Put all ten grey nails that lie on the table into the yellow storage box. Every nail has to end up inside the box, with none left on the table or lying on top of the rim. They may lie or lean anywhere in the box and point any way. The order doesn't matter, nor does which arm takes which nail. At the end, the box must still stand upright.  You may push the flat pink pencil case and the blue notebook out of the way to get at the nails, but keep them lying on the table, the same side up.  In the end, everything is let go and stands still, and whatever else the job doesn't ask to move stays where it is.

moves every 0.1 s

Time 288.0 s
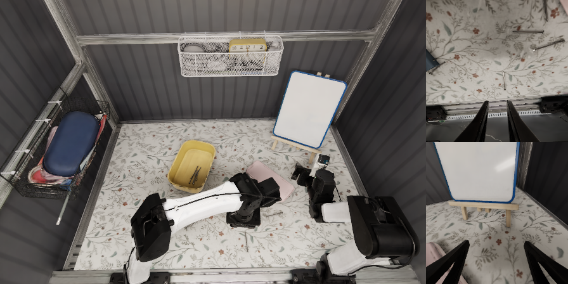C552 R596701372519534592596513476090 L522698311503600503599498490028

L519552469495487504500
L509556486496489504500
L505552497498491502500
L505542500499495500500
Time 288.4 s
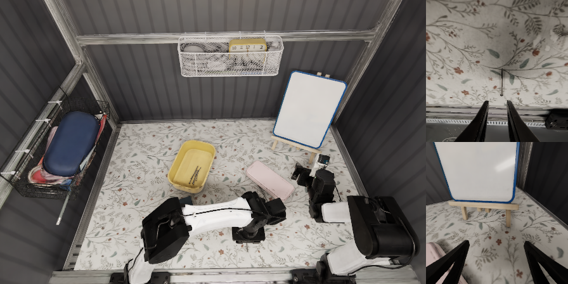C552 R596701372519534592596513476090 L524712305499600500600501498028

L505535501500497499500
L506530501
L504528501
L502524501
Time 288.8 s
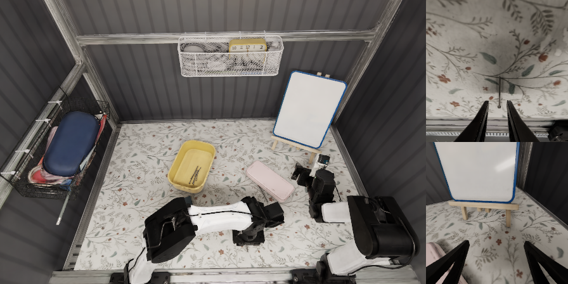C552 R596701372519534592596513476090 L525719305501600500600499499028

L500521500
L499516499499499503500
L498514499499499503500
L497512499498499504500
